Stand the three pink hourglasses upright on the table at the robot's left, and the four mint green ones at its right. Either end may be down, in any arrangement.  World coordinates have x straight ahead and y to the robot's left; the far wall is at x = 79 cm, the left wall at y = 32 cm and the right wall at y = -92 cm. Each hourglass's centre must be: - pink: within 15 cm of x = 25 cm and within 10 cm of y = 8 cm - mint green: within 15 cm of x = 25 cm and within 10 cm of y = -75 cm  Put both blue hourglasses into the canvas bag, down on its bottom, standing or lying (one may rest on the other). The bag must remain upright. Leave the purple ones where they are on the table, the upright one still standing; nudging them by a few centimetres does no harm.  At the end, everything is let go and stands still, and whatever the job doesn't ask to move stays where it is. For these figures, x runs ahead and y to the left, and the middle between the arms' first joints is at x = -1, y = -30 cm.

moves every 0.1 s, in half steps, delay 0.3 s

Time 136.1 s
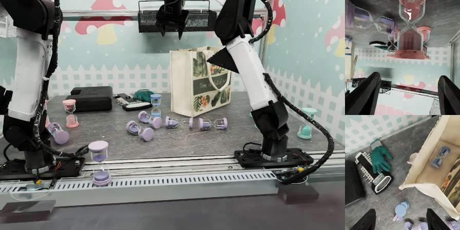C521 R500512489498579561596519478059 L385560415517565574402501522064

R439606486473488491500
R434618486471486490500
R440604491474488492500
R447608484473490491500
R453612478471492490500
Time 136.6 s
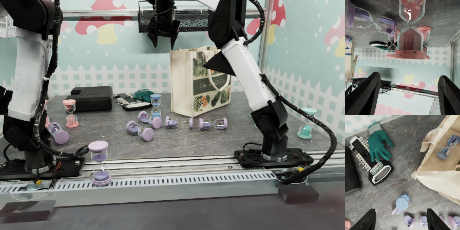C521 R492524486498585553598513484059 L385560415517565574402501522064

R454618472469494489500
R457612475471496490500
R467608477470498492500
R481600477472500493500
R488592477472502493500
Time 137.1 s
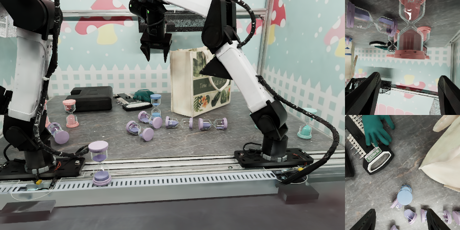C521 R486536482500590544599507487059 L385560415517565574402501522064

R489580480475502495500
R486566485480504498500
R488568484480502495500
R490568485480502495500
R490568485481502494500
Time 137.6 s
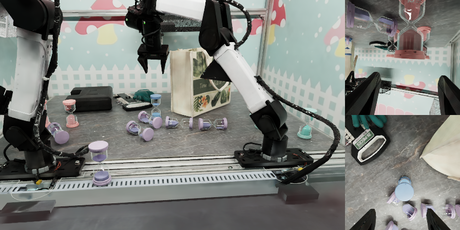C521 R485544479502594535599503486059 L385560415517565574402501522064

R492572486481502494500
R492570486481502494500
R491566488482502495500
R492556491484502496500
R491554492487502495500
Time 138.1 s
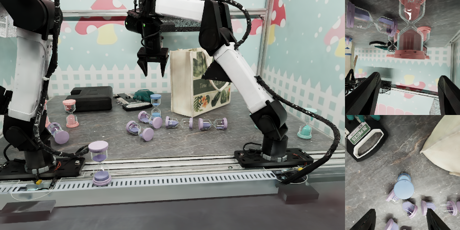C521 R485547477503595530599502485059 L385560415517565574402501522064

R492554493487500495500
R492554493487500495500
R492554493487500495500
R492546493490500494500
R495532497491500495500
